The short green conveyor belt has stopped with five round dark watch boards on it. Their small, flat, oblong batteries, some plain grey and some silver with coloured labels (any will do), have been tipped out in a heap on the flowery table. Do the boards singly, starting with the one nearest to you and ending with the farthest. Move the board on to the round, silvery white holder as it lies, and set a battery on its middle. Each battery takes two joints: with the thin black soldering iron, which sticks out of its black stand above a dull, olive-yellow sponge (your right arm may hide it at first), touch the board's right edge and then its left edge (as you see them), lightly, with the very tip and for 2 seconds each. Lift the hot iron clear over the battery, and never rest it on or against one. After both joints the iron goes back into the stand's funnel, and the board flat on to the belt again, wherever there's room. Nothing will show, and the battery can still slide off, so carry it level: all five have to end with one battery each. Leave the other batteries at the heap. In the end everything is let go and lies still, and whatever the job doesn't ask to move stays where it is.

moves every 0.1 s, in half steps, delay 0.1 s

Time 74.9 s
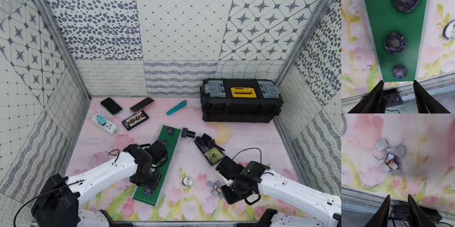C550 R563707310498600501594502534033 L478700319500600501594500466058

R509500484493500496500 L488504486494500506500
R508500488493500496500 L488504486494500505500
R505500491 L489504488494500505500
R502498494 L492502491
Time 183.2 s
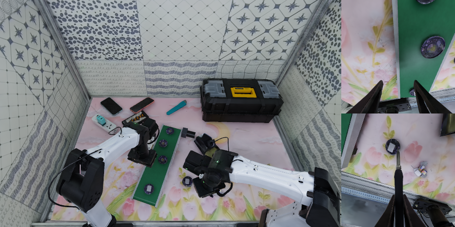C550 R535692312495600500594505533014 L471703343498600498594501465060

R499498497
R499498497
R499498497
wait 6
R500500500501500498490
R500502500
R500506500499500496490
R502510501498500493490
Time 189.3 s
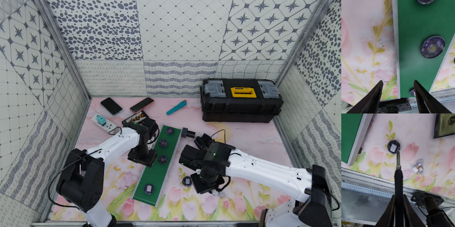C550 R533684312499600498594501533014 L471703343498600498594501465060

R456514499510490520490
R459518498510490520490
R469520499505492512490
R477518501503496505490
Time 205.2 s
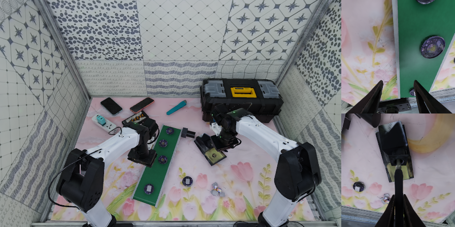C550 R557695359497600504595501530014 L471703343498600498594501465060

R495506515
R495506515
R495508515
R494506513
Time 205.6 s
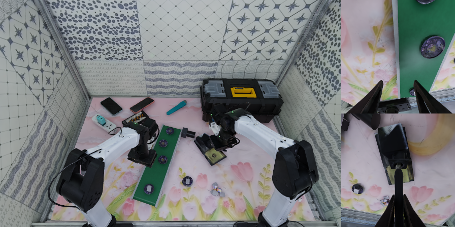C550 R557696361497600504595501530014 L471703343498600498594501465060

R496508513
R495508515
R496508513
R497504510
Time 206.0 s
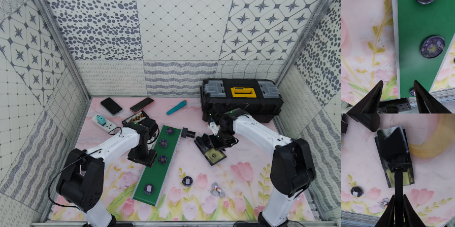C550 R556698362497600505595501530014 L471703343498600498594501465060

R498500506
R499496504
R499496504
R499496504
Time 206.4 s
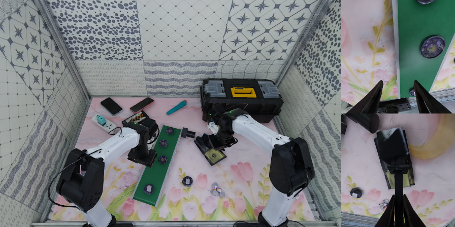C550 R556699363497600505595501530014 L471703343498600498594501465060

hold
hold
hold
R500498500500500500521
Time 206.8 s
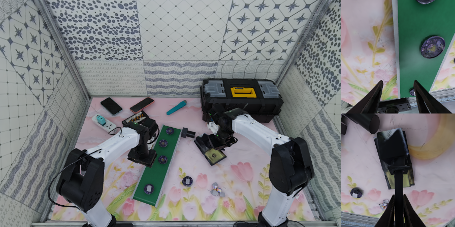C550 R556699363497600505595501531014 L471703343498600498594501465060

R500498500502500501521
R500498500502500501517
R501502498
hold
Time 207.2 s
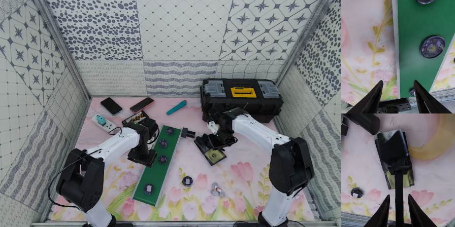C550 R556698363497600505595501531034 L471703343498600498594501465060

hold
R501486496
R501472496
R497452495
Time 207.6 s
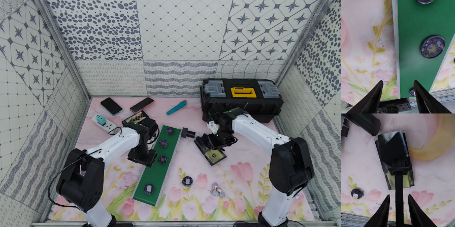C550 R556698364497600505595501531034 L471703343498600498594501465060

R495436496
R486420491498504499500
R481412481494506498500
R478412476492510498500
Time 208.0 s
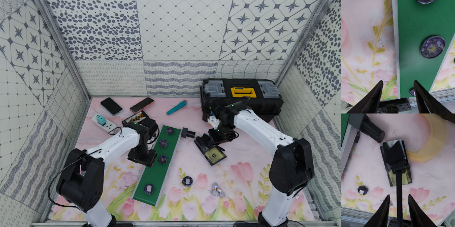C550 R555689366496600508595502530034 L471703343498600498594501465060

R474426456489512496500
R476440438483516493500
R478450430482516492500
R488484419483518493500 L509500497
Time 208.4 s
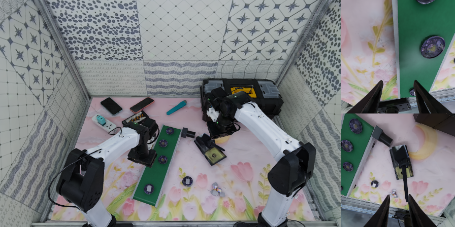C550 R550674362494599509596503526034 L471703343498600498594501465060

R501518410485518493500 L521500492
R510538401488518492500 L532500491
R505520430497516497500 L527500494
R500516446504514501500 L542500492
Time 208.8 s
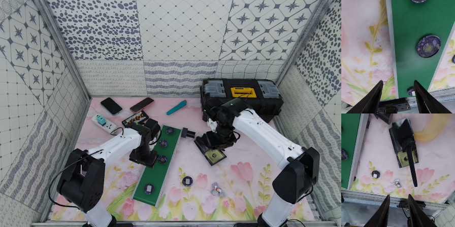C550 R550677348499600498598501520034 L474703342498600498593501464060

R499528449506514502500 L557498491
R504544434502514501500 L576498486
R499532449502512501500 L558498489
R498530453504512501500 L556498488500492500500
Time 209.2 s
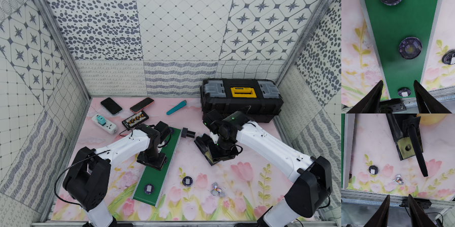C550 R551683338499600498599501516034 L483703340498600498593501462060

R497536449506512502500 L561498486500492500500
R502546434504512501500 L574498486500492500500
R502532448504512501500 L559498485
R500530454504512501500 L557500485499492502500
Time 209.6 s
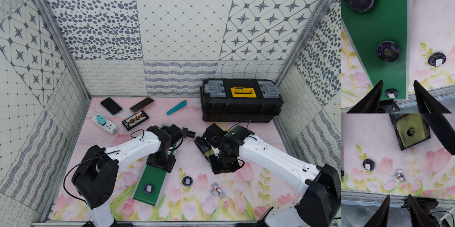C550 R552689329500600497599501512034 L493703337499600499593501463060

R499538449504514501500 L560502483499492502500
R504548434502514501500 L571502482499494502500
R504536449502512501500 L556504482
R502534453502514501500 L554508481499494502500
